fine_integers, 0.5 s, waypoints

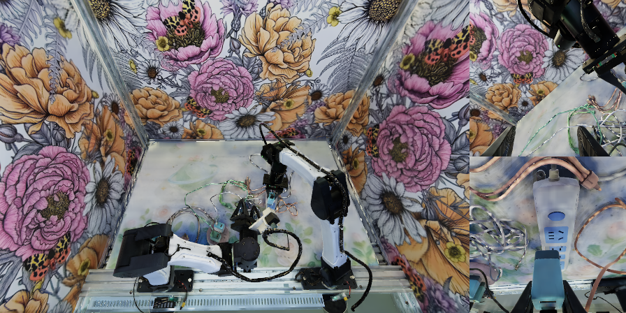R 301 -118 111, -31 9 -95, -23 -97 -2, 26. L 192 0 237, 100 -7 -1, -5 -69 -72, 62. Camera -127 57 887, 64 -2 -76, -1 -100 1
30076,-11809,11075,-30267,3441,4997,2623,19195,-47,23691,-17418,8175,-17829,6188

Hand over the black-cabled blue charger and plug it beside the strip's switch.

29921,-12422,10034,-30659,3160,5045,0,19194,-47,23679,-17486,8106,-17889,6234
